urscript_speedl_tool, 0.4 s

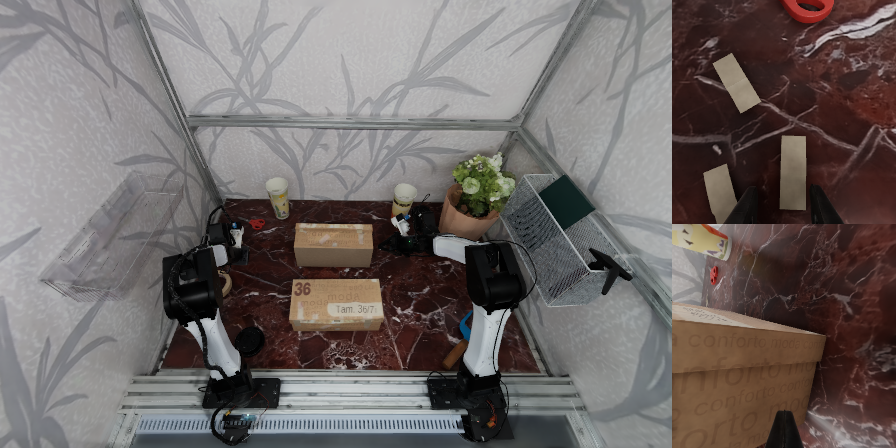R 174 806 588, -76 57 31, 63 75 18, 0. L -343 855 582, 1 82 57, 100 2 -4, 33. Camera 879, 1 76 65, 100 -1 0

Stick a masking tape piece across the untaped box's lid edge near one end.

speedl(in_tool([0.000, 0.000, 0.000, 0.00, 0.00, 0.00]), a=5) # right
rq_move(255) # right
speedl(in_tool([-0.002, 0.001, 0.001, 0.00, 0.00, 0.00]), a=5) # left
rq_move(163) # left
